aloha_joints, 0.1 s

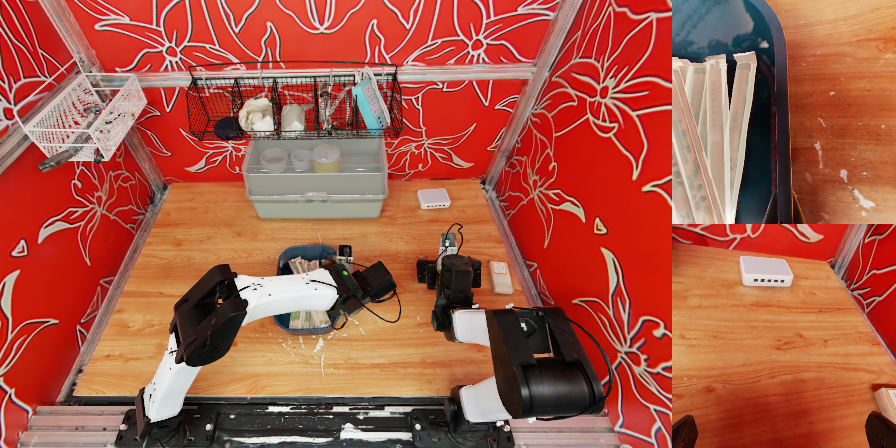R joints 3 83 19 38 17 -6, 364 -337 86, 88 -25 -41, -17 -96 22, 97. L joints -62 126 95 -47 -35 -56, 300 -53 47, 58 14 -80, 2 -99 -16, 4. Camera -119 -67 805, 65 2 -76, 1 -100 -2
[-1.081, 2.204, 1.654, -0.818, -0.617, -0.979, 0.04, 0.057, 1.449, 0.332, 0.672, 0.292, -0.107, 0.99]

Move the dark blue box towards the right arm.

[-1.082, 2.210, 1.654, -0.833, -0.619, -0.969, 0.00, 0.057, 1.449, 0.332, 0.672, 0.292, -0.107, 0.99]
